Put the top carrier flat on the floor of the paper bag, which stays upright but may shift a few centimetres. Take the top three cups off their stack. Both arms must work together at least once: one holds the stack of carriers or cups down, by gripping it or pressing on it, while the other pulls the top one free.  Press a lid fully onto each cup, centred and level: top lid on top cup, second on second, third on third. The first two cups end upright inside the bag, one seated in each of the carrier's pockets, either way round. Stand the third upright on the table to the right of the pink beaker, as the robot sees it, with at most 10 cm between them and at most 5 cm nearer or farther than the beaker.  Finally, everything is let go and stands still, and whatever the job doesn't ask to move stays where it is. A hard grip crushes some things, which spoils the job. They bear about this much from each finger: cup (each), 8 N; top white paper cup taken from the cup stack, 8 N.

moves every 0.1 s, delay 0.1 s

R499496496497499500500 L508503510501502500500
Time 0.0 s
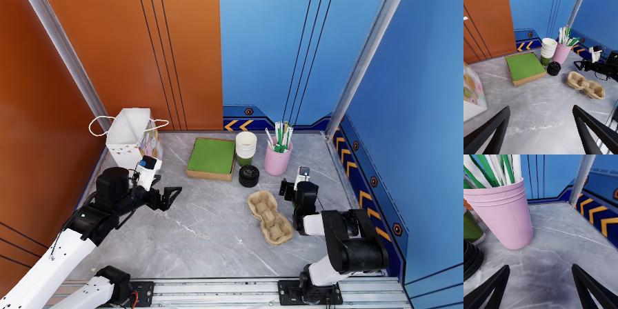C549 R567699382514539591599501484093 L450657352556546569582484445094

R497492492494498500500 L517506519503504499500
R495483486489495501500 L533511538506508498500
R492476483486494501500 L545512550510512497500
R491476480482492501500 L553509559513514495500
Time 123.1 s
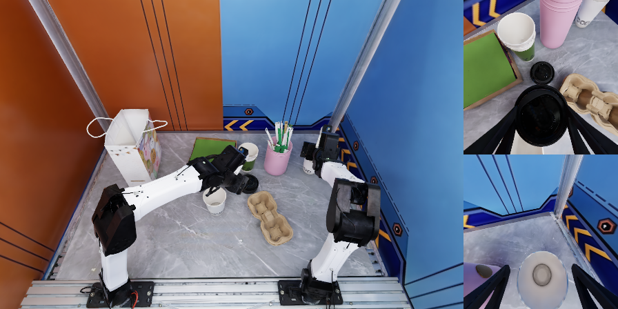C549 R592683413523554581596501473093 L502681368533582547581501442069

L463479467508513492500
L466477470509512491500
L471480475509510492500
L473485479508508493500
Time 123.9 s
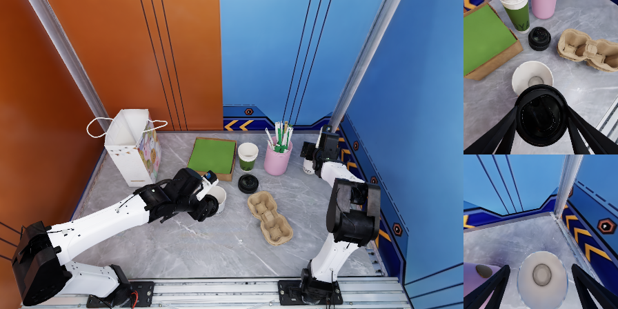C549 R592683413523554581596501473093 L478683347542581542571499430069

L504484508507501495500
L504483508507501494500
L504483508506501495500
L504483508506500495500
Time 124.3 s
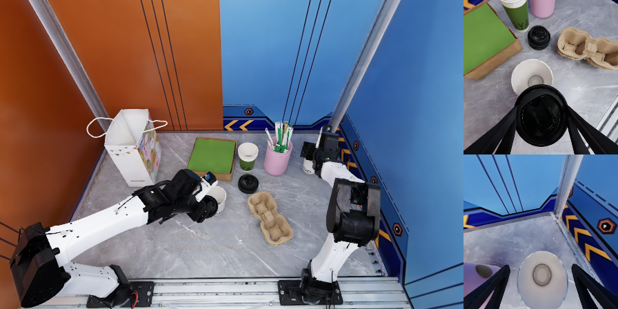C549 R592683413523554581596501473093 L478683347543580542571499429069

L504485507506500495500
L504488505504500496500
L502493504503500498500
L500498502
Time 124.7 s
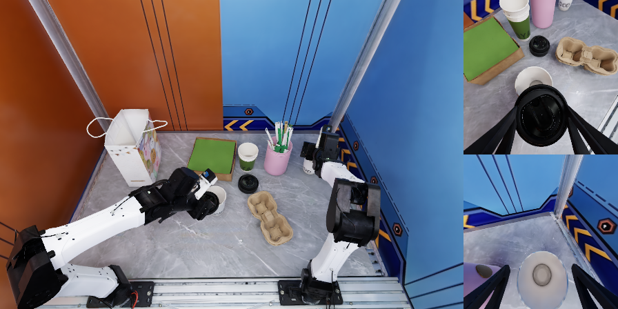C549 R592683413523554581596501473093 L479679348546576545570499429069

hold
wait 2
L502502503
L504503507
L508506514499499500500
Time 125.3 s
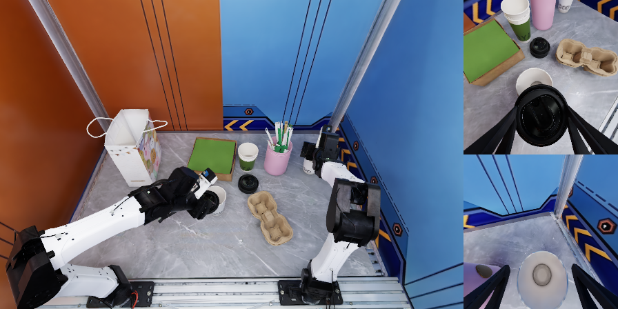C549 R592683413523554581596501473093 L479679349546576546570500429069

L512508521499498500500
L516509525
L517508526500498499500
L515505522
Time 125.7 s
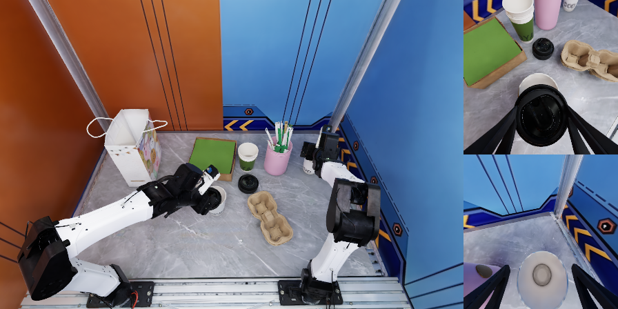C549 R592683413523554581596501473093 L481682354544577546572500431069

L513503518
L509502511
L507501507
L505502504
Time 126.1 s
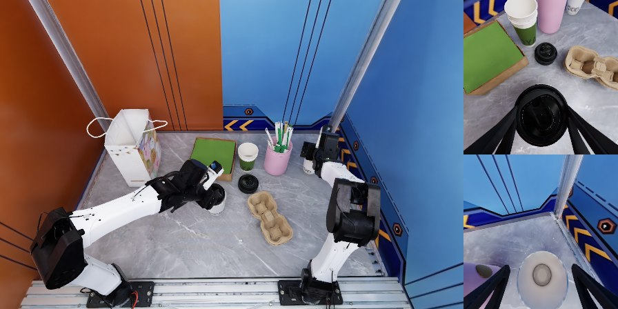C549 R592683413523554581596501473093 L484683359545576547573500432069

L504503503
L504504503
L504505502
L503507502
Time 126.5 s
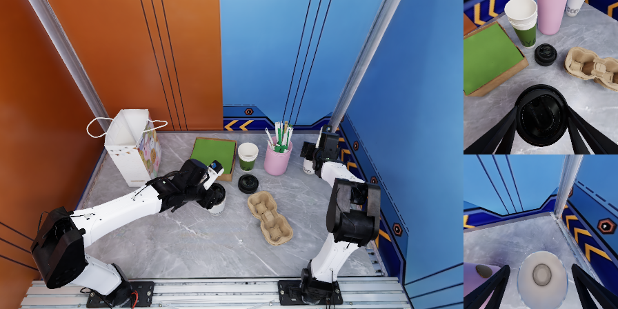C549 R592683413523554581596501473093 L484683360545576547573500431069

L503507501
L502511501
L501515500
L500517499
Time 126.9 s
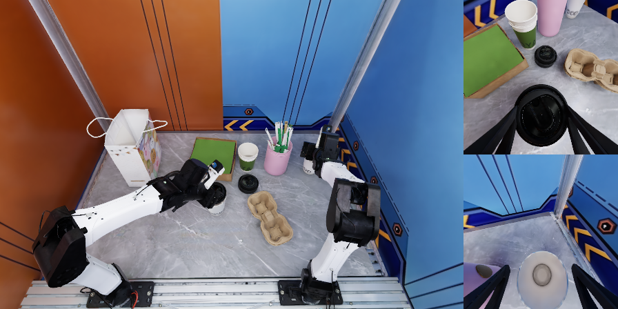C549 R592683413523554581596501473093 L485683360546575548573500431069

L499517498498500502500
L499514498
L499512498
L499512498
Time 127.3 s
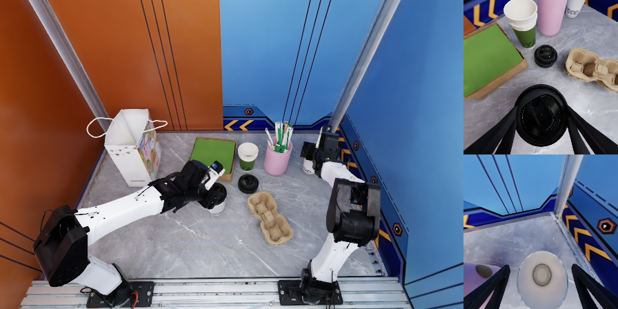C549 R592683413523554581596501473093 L485684361546574548573500431069

L499512497498500502500
L499511497498500502500
L499507498
L500502499
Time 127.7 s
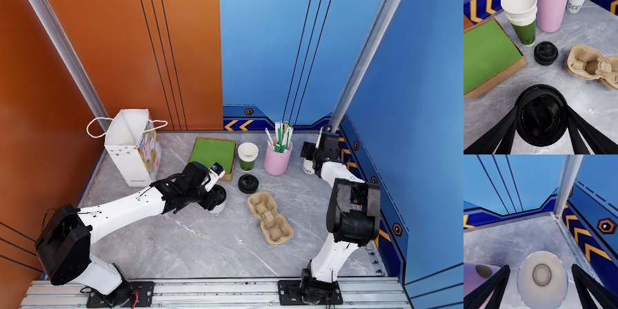C549 R592683413523554581596501473093 L485687360545575547573500431069

L500503498
L500502498
L500502498
L499502499
L499502499
L499502499
L499502499
L499502499
L499502499
L499504499
L499506499
L499507499
L499509499
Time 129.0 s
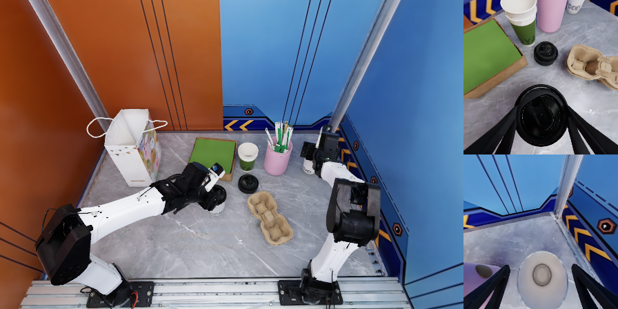C549 R592683413523554581596501473093 L485687360546575548573499431069

R496497488498500500500 L499507499
R493495476496500501500 L499505499
R484492452492499502500 L499501499
R478486434489499503500 L499497499
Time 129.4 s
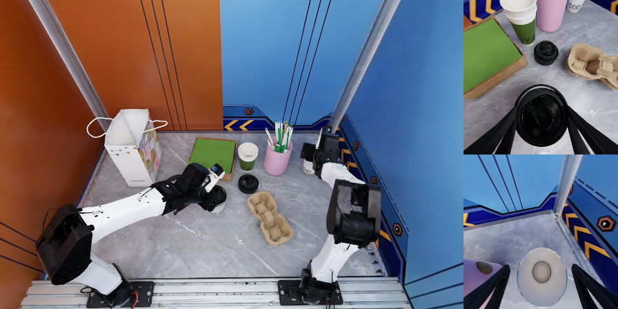C549 R591684410522556580596500473093 L485688360546575548573500431069

R466487430488495503500 L499487499
R456494432488492503500 L499477499
R445510438487487503500 L498459500
R438521442486483502500 L499442502501499499500
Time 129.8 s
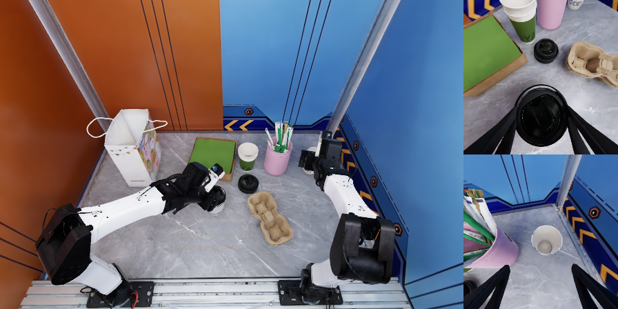C549 R581675391517560578598500478093 L484687360544577546573500431069

R433524454488481501500 L490430503503495498500
R430522463490479501500 L477427502503492498500
R428521477493480501500 L458428502504487498500
R429520487494482500500 L445427504505482498500
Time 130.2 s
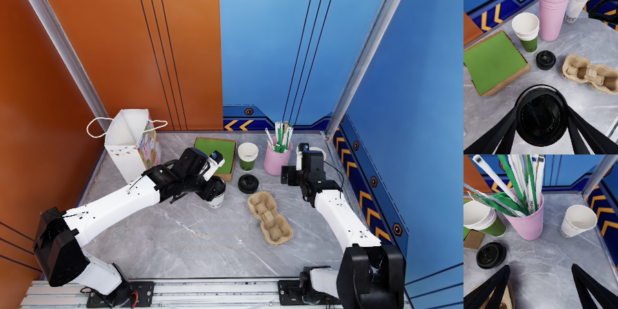C549 R558679379500567574600499500093 L483670361543577547574499433069

R431521499496484500495 L438426505506479497500
R436523510497487500495 L438426504506479497500
R447521522499491500492 L438428503505479497500
R454514531503494501495 L438430502505479498500
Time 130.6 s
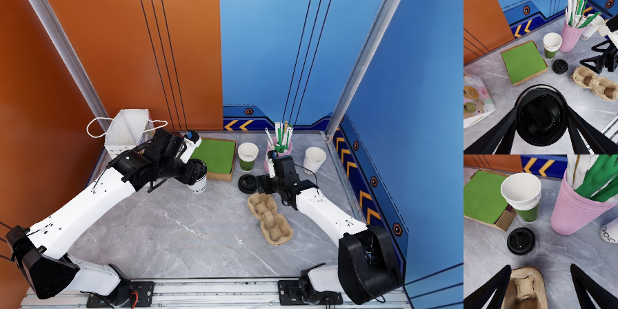C549 R534689377484573566597500523088 L467650365535573558586500449069

R466510537506497502500 L437432500505479498500
R475511539507499502500 L437433498505479499500
R485509533506501502500 L437440501504480499500
R490504527505501502500 L438448504503481500500
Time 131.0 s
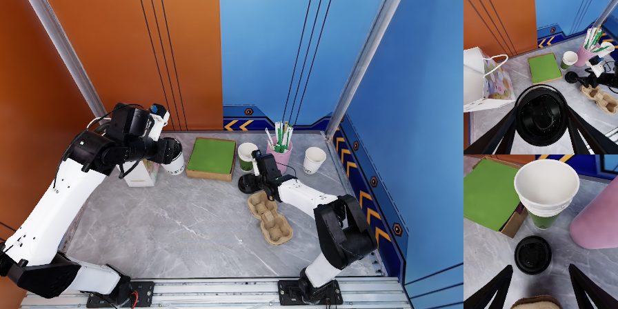C549 R524698386481574565596500528084 L448627368523568569595500468069

R494495518505501502500 L437460509502482500500
R496490512505501501500 L437465512502484500500
R498491508504501501500 L438471516503487500500
R499493505503501501500 L439474520504489500500
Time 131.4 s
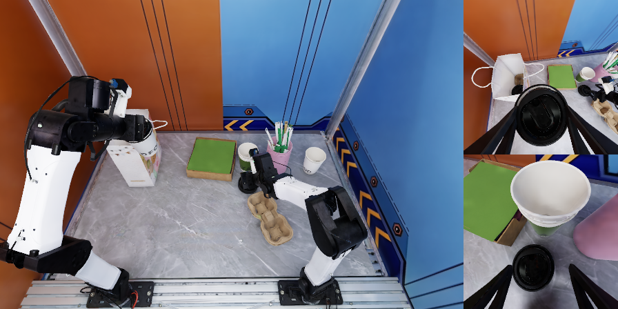C549 R522700390480572566596500529084 L427613374508565576600499490069

R499494505 L443482523505492500500
R499495504 L446486526505494500500
R500495503 L461489520505497500500
R500496503 L474488515506500501500
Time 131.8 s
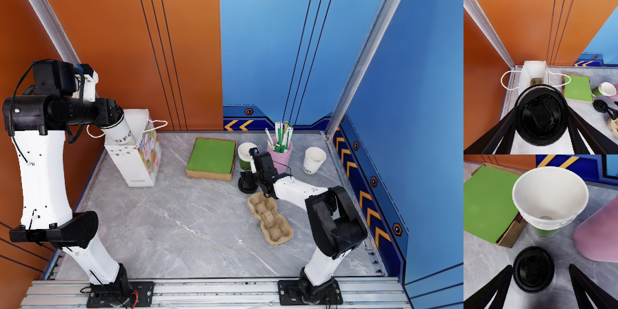C549 R522699391480571567596500528084 L405610384496563578600499506069

R500497502 L491490504504502501500
L498486498505503501500
L500485496505502501500
L500489496504501501500
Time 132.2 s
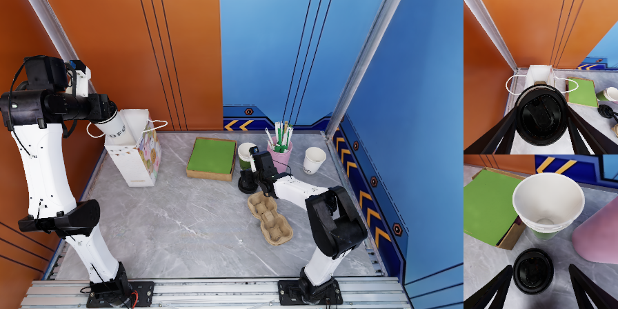C549 R522698391480570568596500528084 L401610388496562578600499506069

L499490497504501501500
L499491498504501501500
L499490497504501501500
L500486496505500501500
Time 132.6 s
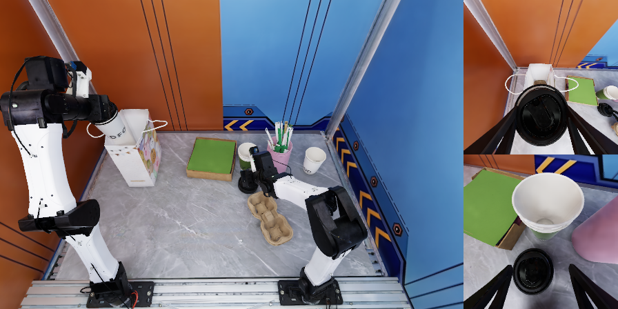C549 R522698391480570568596500527084 L401611388497564577600499505069

L501484495506500501500
L501487495505500501500
L500496498
hold
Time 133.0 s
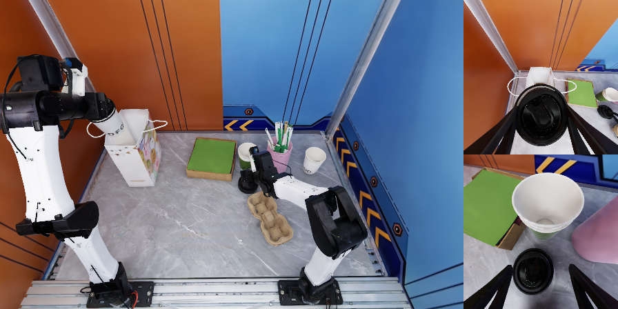C549 R522698391480570568596500527084 L401607386496559580600499505069

L500503504
L500505503
L500505503
L500505503
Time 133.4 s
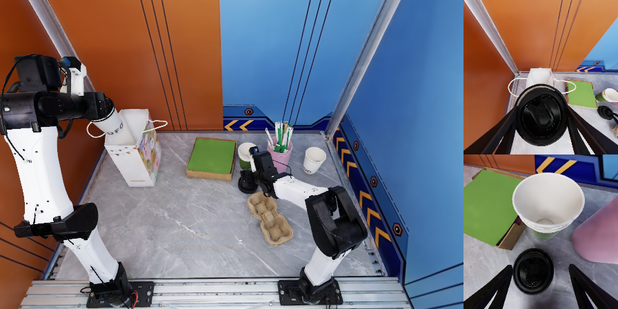C549 R522698391480570568596500528084 L401606386496559581600499505069

L500502502
L500502502
L500502501
L500503501
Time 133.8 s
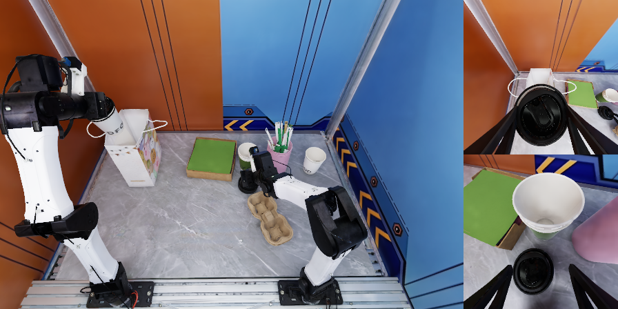C549 R522698391480570568596500528084 L401606387496558581600499505069

L500503500
L500503500
L500502499
L500502499
